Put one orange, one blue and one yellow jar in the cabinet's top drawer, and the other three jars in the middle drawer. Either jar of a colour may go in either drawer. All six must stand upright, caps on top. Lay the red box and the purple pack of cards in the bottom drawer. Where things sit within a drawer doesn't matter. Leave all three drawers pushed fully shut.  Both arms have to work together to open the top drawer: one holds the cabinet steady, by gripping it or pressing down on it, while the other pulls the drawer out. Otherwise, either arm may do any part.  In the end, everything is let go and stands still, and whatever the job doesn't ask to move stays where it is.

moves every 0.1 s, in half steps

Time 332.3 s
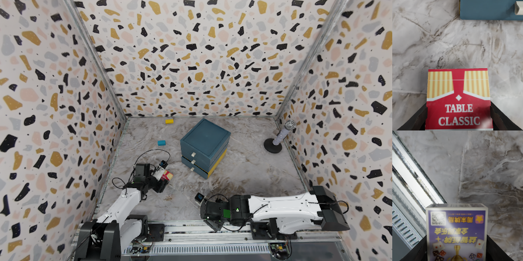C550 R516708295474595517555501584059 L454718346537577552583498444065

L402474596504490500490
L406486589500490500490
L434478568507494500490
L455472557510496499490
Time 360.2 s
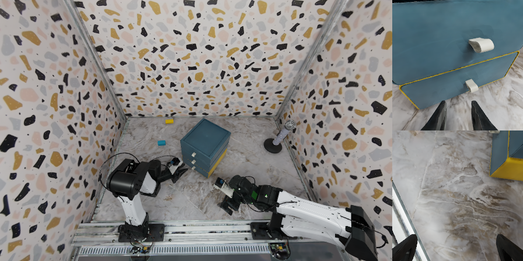C550 R530708316451583525546500589094 L487713360583525549551499414037

L487484455490508501522
L486490452486508501533
L485494450485508503522
L486494452486508501532
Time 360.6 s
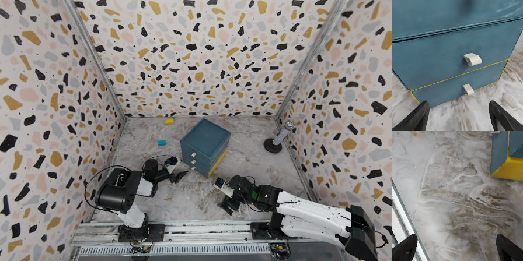C550 R530708316451583525546500589094 L484706358583524550551501414078

L486492457488506500521
L490504462486506501511
L495516465486508501500
L499526467484508500500
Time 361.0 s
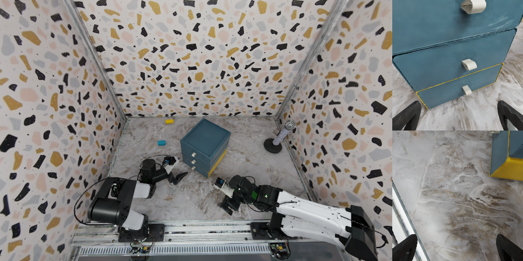C550 R530708316451583525546500589094 L483703356583524550551502414094

L499526469486508501500
L498524471486506501500
L498524471486506501500
L498518476488506500500
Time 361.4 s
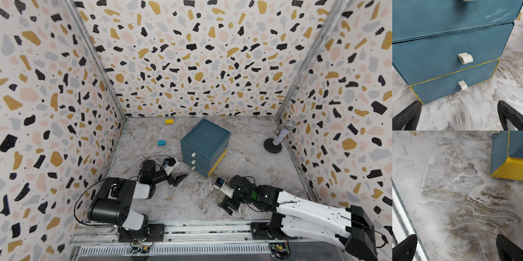C550 R530708316451583525546500589094 L483706354584526548550498413094

L500508484496504500500
L502502492
L502498497
hold
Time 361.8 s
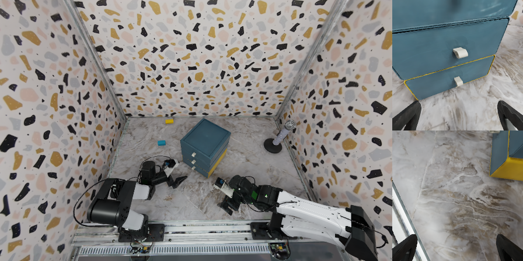C550 R530708316451583525546500589094 L483707352584527546549496413094

L501496503
hold
hold
hold
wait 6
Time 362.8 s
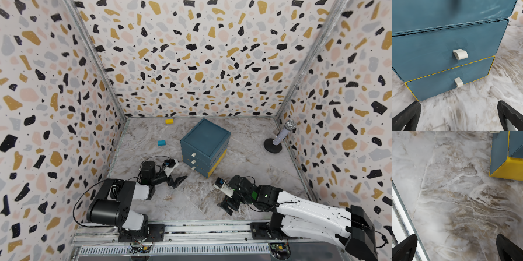C550 R530708316451583525546500589094 L483706352585527546549497413094

hold
hold
hold
hold
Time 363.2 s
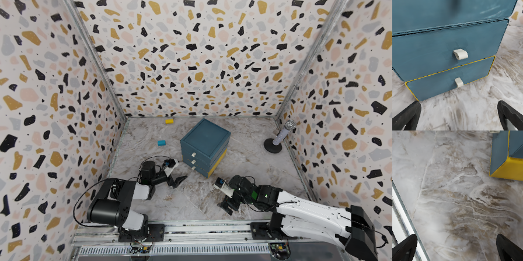C550 R530708316451583525546500589094 L483706352585526546549497413094

done
